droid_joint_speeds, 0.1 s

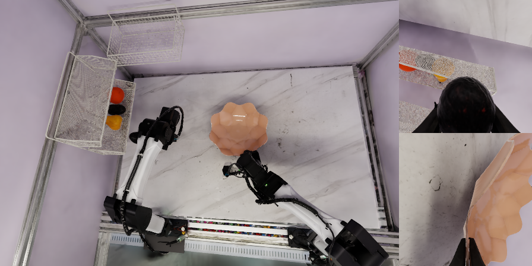R joints 46 93 52 -10 19 -69, 316 -43 86, 65 22 -73, 69 25 68, 4. L joints -12 103 96 -84 -52 72, 345 368 219, 13 77 -62, -98 0 -21, 49. Camera 146 -1 977, 27 17 -95, 5 -99 -16

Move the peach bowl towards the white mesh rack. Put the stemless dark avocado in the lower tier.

[-0.01, 0.00, 0.02, -0.04, -0.01, -0.01, 1.00, -0.02, -0.03, -0.05, 0.04, 0.01, -0.03, 0.93]
